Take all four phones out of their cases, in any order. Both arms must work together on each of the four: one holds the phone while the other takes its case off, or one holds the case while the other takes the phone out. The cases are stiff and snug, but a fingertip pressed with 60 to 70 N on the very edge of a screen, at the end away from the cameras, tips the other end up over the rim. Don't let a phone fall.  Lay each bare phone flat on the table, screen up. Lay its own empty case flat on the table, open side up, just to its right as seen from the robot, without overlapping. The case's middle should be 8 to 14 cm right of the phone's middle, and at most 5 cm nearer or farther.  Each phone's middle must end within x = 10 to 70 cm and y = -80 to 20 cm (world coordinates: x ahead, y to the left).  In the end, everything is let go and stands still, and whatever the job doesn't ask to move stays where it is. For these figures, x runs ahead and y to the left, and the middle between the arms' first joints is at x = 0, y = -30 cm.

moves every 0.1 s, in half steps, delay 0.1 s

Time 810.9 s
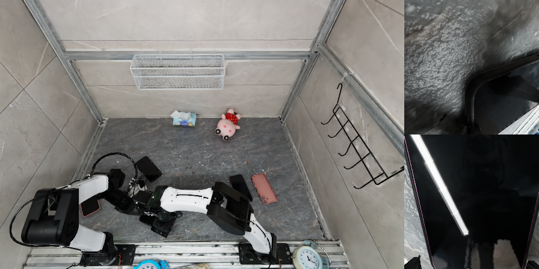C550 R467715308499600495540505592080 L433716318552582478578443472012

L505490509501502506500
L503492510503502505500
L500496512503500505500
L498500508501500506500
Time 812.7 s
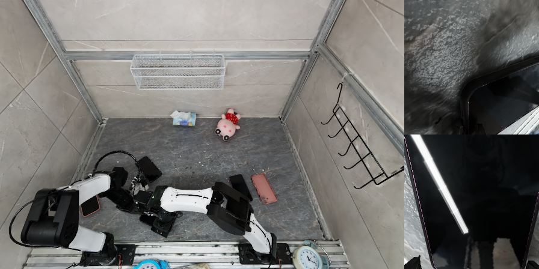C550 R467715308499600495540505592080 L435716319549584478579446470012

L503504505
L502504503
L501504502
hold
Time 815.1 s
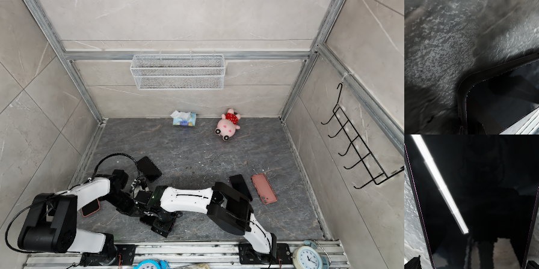C550 R467715308499600495540505592080 L435716316549585479579447470013

L502496496
L502498496
L503498498
L503498498
hold
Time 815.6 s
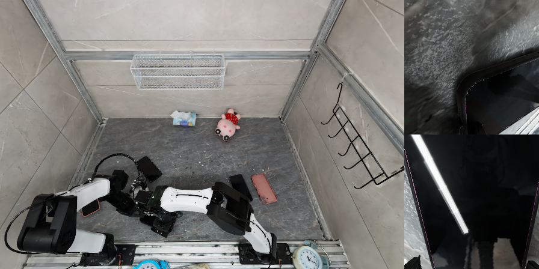C550 R467715308499600495540505592080 L435716316549585479579447470013

hold
hold
L500498500
L500500500499498498500
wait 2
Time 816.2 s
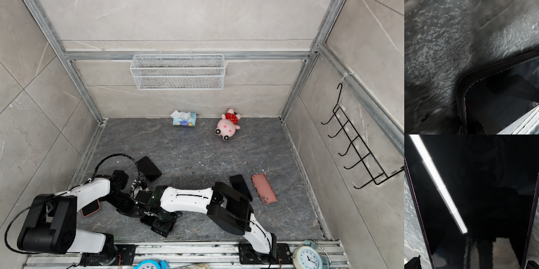C550 R467715308499600495540505592080 L435716315549584478579446471013

L498504497496500500500
L499506491494500501500
L500510484491502501500
L499514475489502502500
L500516479491502501500
L497516488495502503500
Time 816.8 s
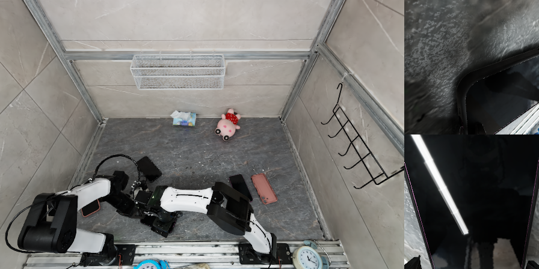C550 R467715308499600495540505592080 L436717314550583477579445472013

L496522493499504505500
L494526497501504506500
L494532501504504507500
L493536504505506509500
L492540507508506509500
L492542507508506509500
L492542507508506509500
L492542507508506509500
L492542507508506509500
L492540507508506509500
L492540507508506509500
L492540507508506509500
L492542507508506509500
L492542507508506509500
L494530506503504505500
L497520502500500500500
L495508503
L494500501
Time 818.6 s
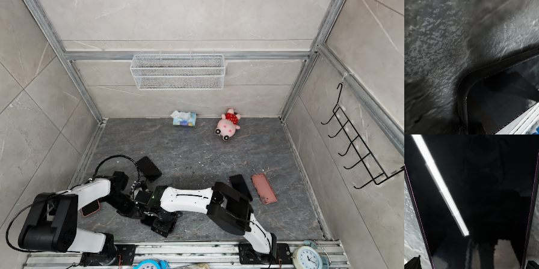C550 R467715308499600495540505592080 L436717314551582476578444474013

L495498503504504502500
R505502501498490501500 L491494505504504502500
R511500503499478498500 L487490505502504503500
R510502501499478498500 L489490513505498504500
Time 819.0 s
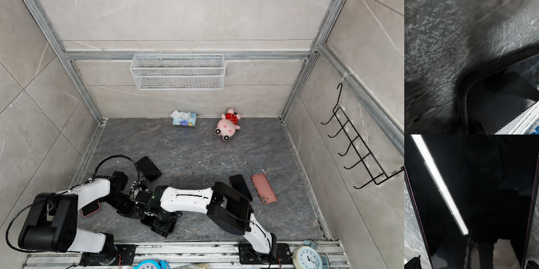C550 R467715308499600495537505593080 L436716313552582476578443473013

R510500501499484498500 L492490521507490505500
R508502502500490500500 L494492529510486506500
R506502503 L495498526507488505500
R506502503 L496506521505492504500
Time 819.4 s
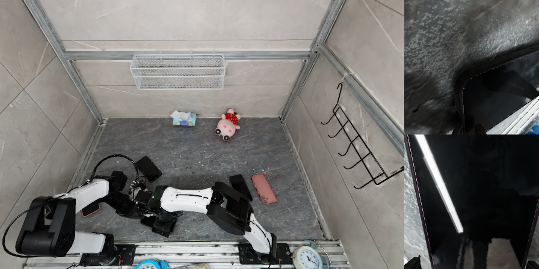C550 R467715308499600495532505595080 L436715314552583478579444476013

R508502502 L497508518505496504500
R510502501 L497508518506496503500
R509500499 L496508516506498503500
R504498500 L495508515505498504500
